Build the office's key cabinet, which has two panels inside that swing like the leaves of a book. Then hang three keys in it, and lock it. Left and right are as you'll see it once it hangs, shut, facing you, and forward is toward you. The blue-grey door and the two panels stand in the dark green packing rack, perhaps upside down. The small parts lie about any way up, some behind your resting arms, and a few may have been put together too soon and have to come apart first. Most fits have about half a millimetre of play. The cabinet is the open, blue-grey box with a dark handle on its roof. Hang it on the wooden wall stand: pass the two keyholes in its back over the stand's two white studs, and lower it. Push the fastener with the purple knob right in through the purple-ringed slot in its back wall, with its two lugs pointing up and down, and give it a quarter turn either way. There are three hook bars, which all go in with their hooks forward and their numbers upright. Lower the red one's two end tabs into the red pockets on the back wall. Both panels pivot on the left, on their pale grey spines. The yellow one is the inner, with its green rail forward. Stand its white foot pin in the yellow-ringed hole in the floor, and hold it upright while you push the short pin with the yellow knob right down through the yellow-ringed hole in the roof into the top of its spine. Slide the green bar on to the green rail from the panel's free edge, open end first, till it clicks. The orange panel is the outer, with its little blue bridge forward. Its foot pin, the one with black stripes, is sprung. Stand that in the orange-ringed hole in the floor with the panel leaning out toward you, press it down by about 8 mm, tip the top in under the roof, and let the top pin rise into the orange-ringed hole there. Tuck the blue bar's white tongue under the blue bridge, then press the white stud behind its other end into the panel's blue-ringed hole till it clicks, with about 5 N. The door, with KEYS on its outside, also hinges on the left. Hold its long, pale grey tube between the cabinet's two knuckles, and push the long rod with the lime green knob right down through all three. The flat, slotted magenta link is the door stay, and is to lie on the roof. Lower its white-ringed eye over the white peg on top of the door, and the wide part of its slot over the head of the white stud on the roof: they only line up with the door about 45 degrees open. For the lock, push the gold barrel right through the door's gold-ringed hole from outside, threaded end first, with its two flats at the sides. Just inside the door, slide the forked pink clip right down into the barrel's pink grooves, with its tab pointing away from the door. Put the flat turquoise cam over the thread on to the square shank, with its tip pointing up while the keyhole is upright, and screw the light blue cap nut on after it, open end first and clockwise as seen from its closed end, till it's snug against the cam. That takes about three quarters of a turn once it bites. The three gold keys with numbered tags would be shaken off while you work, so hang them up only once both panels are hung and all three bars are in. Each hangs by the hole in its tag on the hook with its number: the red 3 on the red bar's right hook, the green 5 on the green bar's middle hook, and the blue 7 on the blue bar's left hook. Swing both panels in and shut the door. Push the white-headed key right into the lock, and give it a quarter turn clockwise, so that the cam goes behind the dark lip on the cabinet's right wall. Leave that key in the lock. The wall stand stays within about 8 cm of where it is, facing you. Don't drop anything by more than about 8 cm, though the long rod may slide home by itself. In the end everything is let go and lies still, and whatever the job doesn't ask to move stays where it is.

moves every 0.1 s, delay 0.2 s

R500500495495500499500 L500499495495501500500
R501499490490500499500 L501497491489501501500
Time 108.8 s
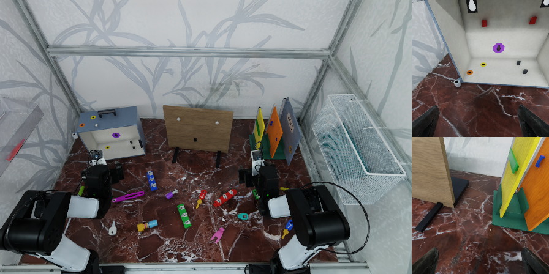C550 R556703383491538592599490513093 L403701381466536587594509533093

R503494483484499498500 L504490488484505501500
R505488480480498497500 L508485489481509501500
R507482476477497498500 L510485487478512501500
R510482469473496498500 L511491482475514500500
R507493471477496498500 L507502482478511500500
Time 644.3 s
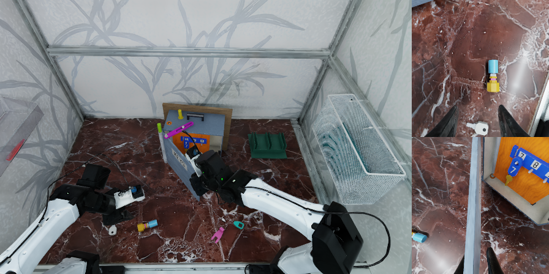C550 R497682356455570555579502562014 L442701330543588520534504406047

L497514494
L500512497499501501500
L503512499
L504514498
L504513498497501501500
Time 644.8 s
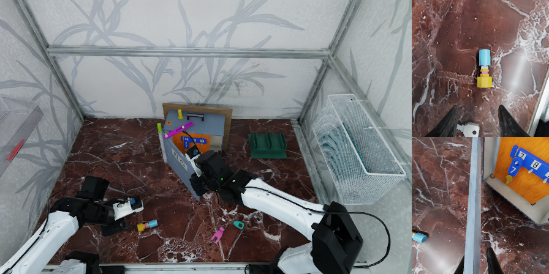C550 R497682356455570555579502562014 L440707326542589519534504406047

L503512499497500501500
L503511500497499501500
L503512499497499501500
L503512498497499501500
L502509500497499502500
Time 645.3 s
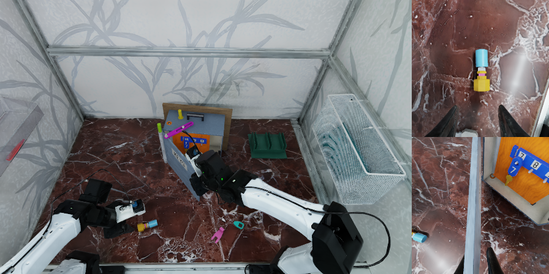C550 R497682356455570555579502562014 L442711325543589518532503405047

L500506501498498502500
L500504501498498502500
L499503501498498502500
L498504500498498502500
L498504501498498502500
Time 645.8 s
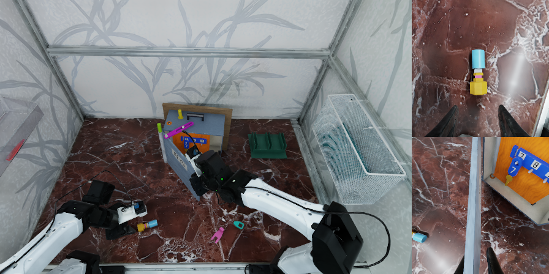C550 R497682356455570555579502562014 L443712324543589516531502405047

L498503501
L499503501
hold
hold
hold
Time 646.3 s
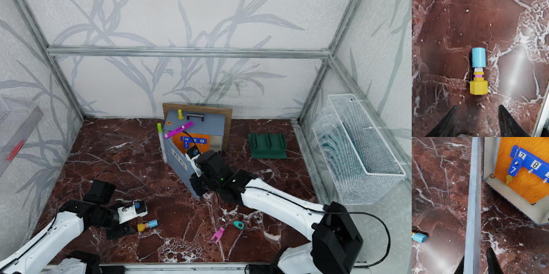C550 R497682356455570555579502562014 L442714325541590515533501406047

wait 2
L503506500500501499500
L507513501501501498500
L509518502
L510517504502500497500
L509512508503500497500
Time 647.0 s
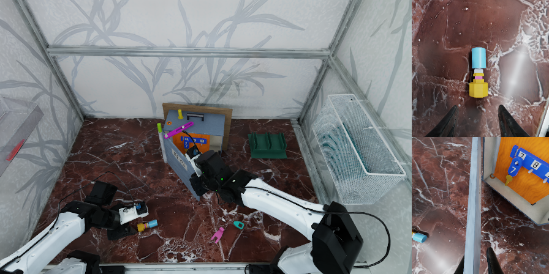C550 R497682356455570555579502562014 L443717324542590515532500405047

L507507509503499498500
L507504509503500498500
L506505507503500498500
L505507504
L505508503
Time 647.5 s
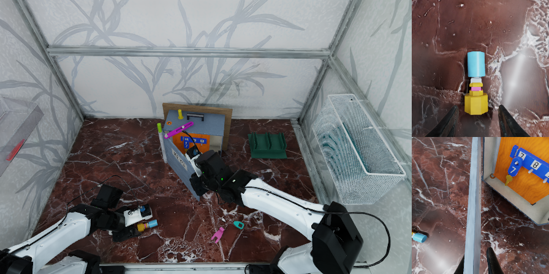C550 R497682356455570555579502562014 L446721325543589515532501405047

L506507504
L504505504
L502502504
L501500504
L501500502
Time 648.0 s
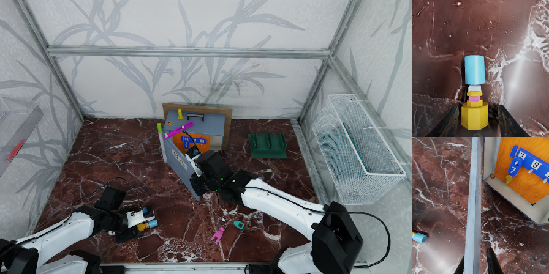C550 R497682356455570555579502562014 L447724326544588516532501405047

hold
L500500501500500500460
L500500500500500500460
L500500500500500500474
L500500500500500500475
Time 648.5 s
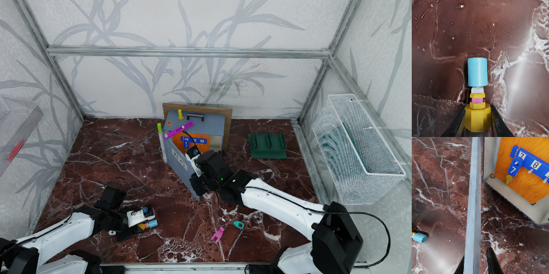C550 R497682356455570555579502562014 L447724326544588516532502405027

L500500500500500500475
hold
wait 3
R496500497500500500515 L498496496497500501490
R492500494500500500515 L497491491495500502490
R490500492500501500509 L491482485495505505490
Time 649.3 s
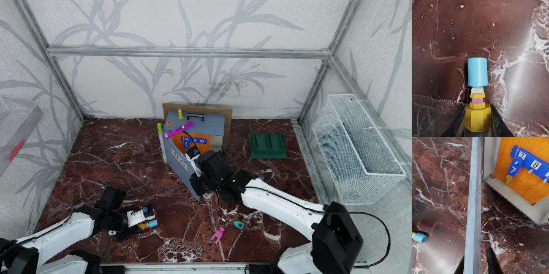C550 R497682356455570555579502562021 L447724326544588516532502405027

R489500491 L486474481496511507490
R487500491501503499500 L479467491502513505490
R487501492501504499500 L472466498506512502490
R488501494501504499500 L474473499506510501490
R488500495500504499500 L483469502508512498490
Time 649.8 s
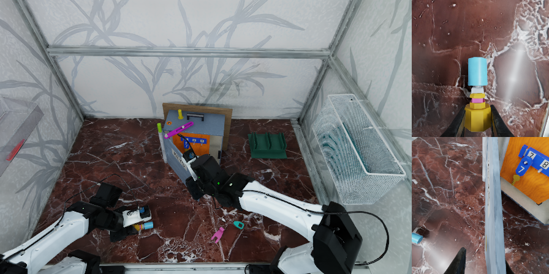C550 R493682352454570555578502562030 L441716324539591514527503404027

R487499496500504499500 L491463507511513495490
R485499495500504499500 L493456514514512493490
R484500493500504499500 L494453517517512493490
R484501493500504499500 L495452515518512494490
R486501494500504499500 L497456512517512495490
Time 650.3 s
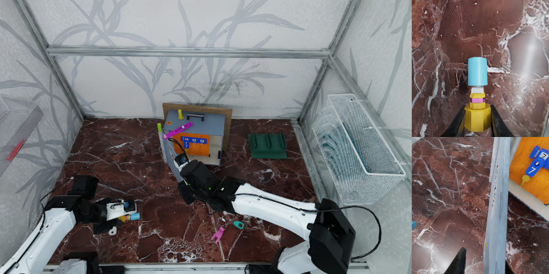C550 R487681349455570556579502561030 L432705330541588524521516404027

R485501494500505499500 L496455511518511496490
R484501494500505499500 L495453511519511496490
R485501495500505499500 L496458509518510496490
R484501496500505499500 L496456509519511498490
R483501496500505498500 L496454508520511499490
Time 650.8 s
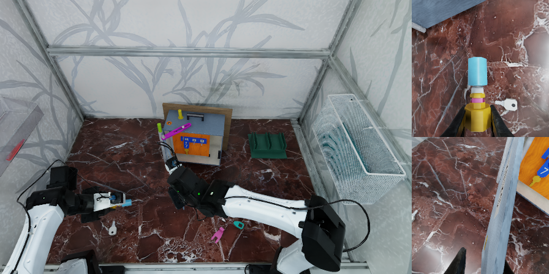C550 R480681345456569557580502560030 L427690336543581539515536408027

R486501497500504498500 L498459506518510499490
R484502496501504498500 L496457507519508500490
R485502496501504498500 L496459505518508500490
R486502497501504498500 L496462505516506500490
R486502498500504498500 L497464504515506501490
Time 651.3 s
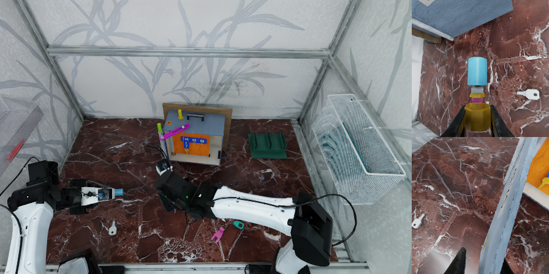C550 R473681343457570558582502558030 L422678339544574551508553416027

R489503499500504498500 L498469503513505501490
R490503499500504498500 L498472502511504500490
R491504498501503498500 L501478501509503499490
R490503498501503498500 L505483500506504498490
R493503499501503498500 L507487499505504498490
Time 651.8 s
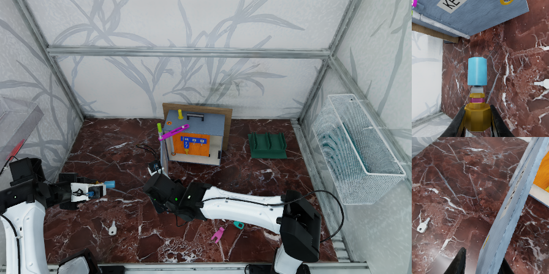C550 R468681342458570558583503556030 L418670341541569560505564423027

R493503500501503498500 L506487499504503498490
R494503500501503498500 L506487499504503498490
R493503500501503498500 L506487499504503497490
R492504500501502498500 L505489499504502498490
R492504500501502498500 L504493499502501498490
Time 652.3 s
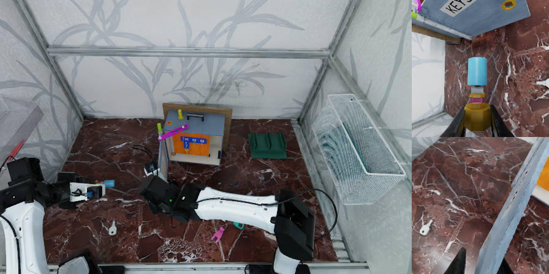C550 R465681342459569559583503555030 L418669341543568560503565424027

R493504500501502497500 L502496499
R495504499500502497500 L501498500
R497503500501502497500
R499504500501502498500
R500504500501502498500
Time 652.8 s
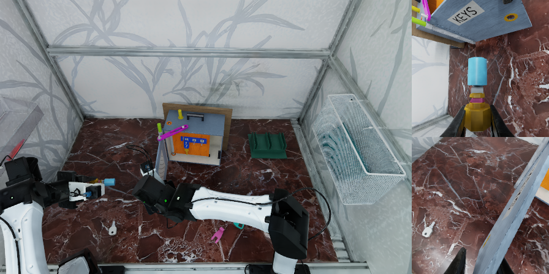C550 R463680342459569559584503555030 L419667341545565561504567426027

R500504500501502498500
R500505500501502498500
R500504500
R500503500
hold
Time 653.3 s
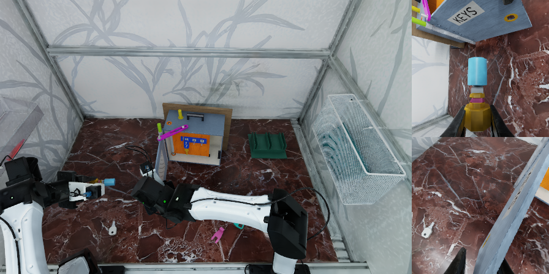C550 R463681342460570560584502554030 L419667341545565561504567426027

hold
hold
hold
hold
hold
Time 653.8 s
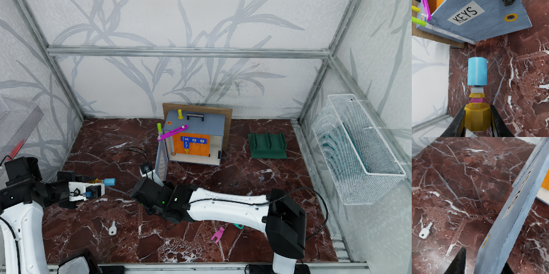C550 R463681342461570561585501553030 L419667341545565561504567426027

R502496497499500499508
R505492495499500498508
R508485493499500497500
R511481492499500497500
R514474490499501497500
R517467488
R511457487499500503500
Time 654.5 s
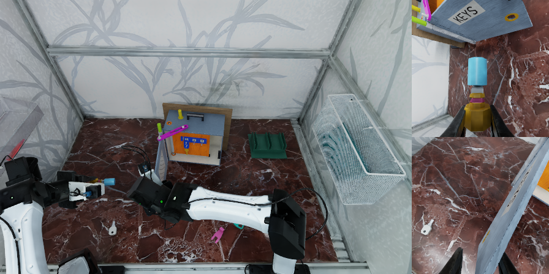C550 R464678340464572559585498553037 L419667341545565561504567426027

R505450487499500508500
R502458491499500508500
R504470498495503513500
R506481504491505516500
R506485507488506520500
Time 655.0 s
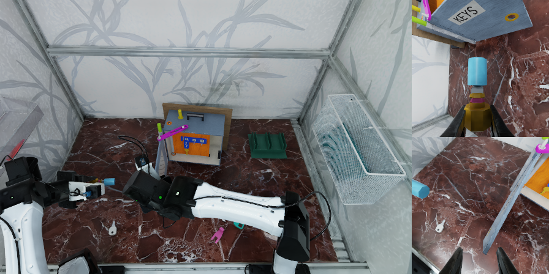C550 R463664336459569559585504553037 L419667341545565561504567426027

R505486509487506523500
R503488508486505525500
R500487506485504526500
R498485506485503527500
R497483506485502528500
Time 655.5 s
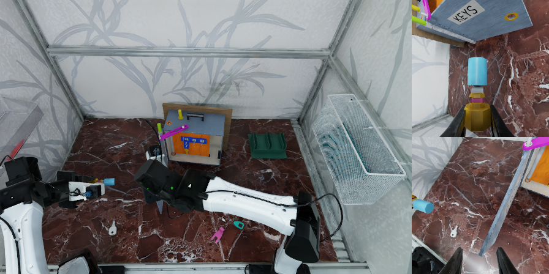C550 R466662340450568554586530542037 L419667341544566561504567426026

R497483504485501528500
R497482504485501528500
R498481503486500528500
R498480503486500528500
R500479502486499528500
